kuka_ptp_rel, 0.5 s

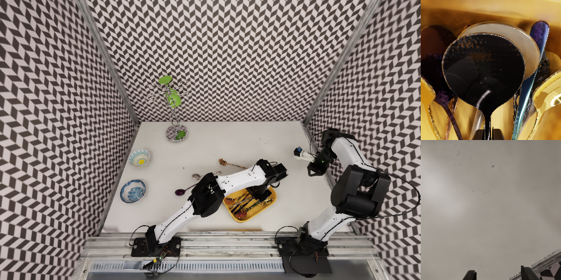R joints -20 98 79 -70 0 -70, 294 -409 116, 0 -1 -100, 77 -64 1, 34. L joints -66 142 130 -77 0 -12, 203 -134 46, 0 -1 -100, -80 -60 0, 5. Camera -120 73 871, 63 0 -78, 0 -100 -1

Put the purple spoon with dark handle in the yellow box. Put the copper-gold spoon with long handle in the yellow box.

R: PTP_REL {A1 1.57, A2 -0.19, A3 -0.25, A4 0.08, A5 0.04, A6 1.50}
R: GRIP(42.4)
L: PTP_REL {A1 0.31, A2 -3.29, A3 3.90, A4 -6.58, A5 -0.07, A6 0.71}
L: GRIP(42.5)
